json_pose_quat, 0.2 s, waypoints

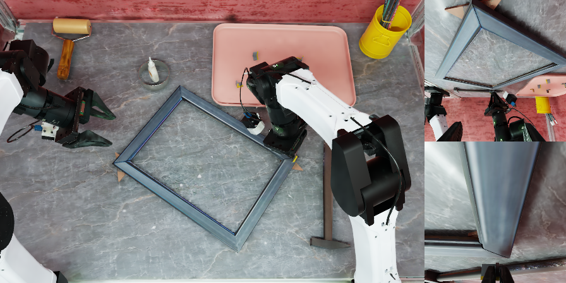R 334 -185 44, -22 -31 -92, 83 -56 -1, 2. L 340 222 151, -1 -66 -75, 100 0 -1, 54. Camera 15 13 836, 40 -1 -92, 0 -100 1
{"right": {"position": [0.334, -0.185, 0.044], "rotation": [0.088, 0.867, 0.458, -0.173], "gripper": 0.002}, "left": {"position": [0.340, 0.222, 0.151], "rotation": [0.249, 0.662, 0.660, -0.254], "gripper": 0.054}}

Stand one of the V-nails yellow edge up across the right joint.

{"right": {"position": [0.339, -0.183, 0.039], "rotation": [0.089, 0.869, 0.458, -0.163], "gripper": 0.000}, "left": {"position": [0.340, 0.221, 0.151]}}
